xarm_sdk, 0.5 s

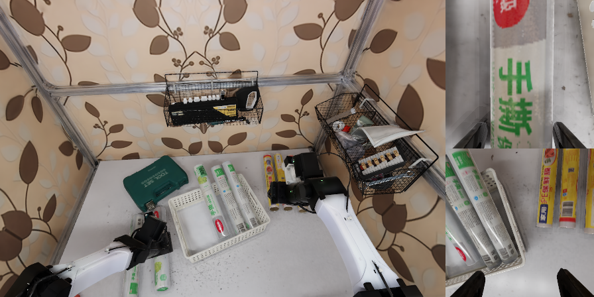R 348 -261 215, 49 21 -85, -1 -97 -25, 74. L 292 171 22, 42 -6 -90, 16 -98 14, 66. Camera -55 -57 869, 70 -3 -72, -7 -100 -2
right.set_servo_cartesian([347.8, -260.6, 214.8, -163.8, -28.0, -8.3])
right.set_gripper_position(680)
left.set_servo_cartesian([291.6, 170.9, 22.1, 171.5, -24.0, 12.6])
left.set_gripper_position(608)

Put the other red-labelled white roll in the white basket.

right.set_servo_cartesian([347.6, -260.6, 214.9, -163.8, -28.0, -8.3])
right.set_gripper_position(691)
left.set_servo_cartesian([291.4, 170.4, 22.1, 171.5, -24.0, 12.5])
left.set_gripper_position(320)
